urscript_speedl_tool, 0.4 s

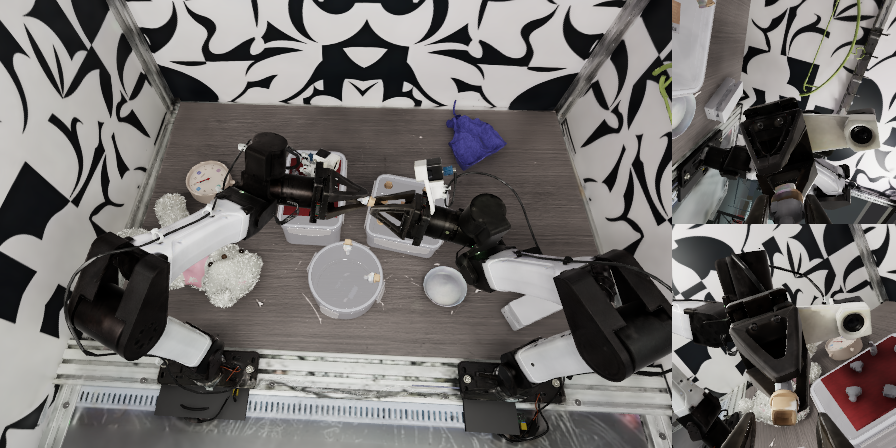R 72 613 365, -96 -8 27, 20 50 84, 33. L 38 606 380, 99 15 -4, 15 -96 23, 20. Camera 843, -1 88 47, 100 1 0

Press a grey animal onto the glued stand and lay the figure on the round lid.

speedl(in_tool([-0.018, 0.022, -0.050, -0.22, -0.01, 0.12]), a=5) # right
rq_move(164) # right
speedl(in_tool([0.018, -0.002, -0.023, -0.01, 0.22, 0.29]), a=5) # left
rq_move(255) # left
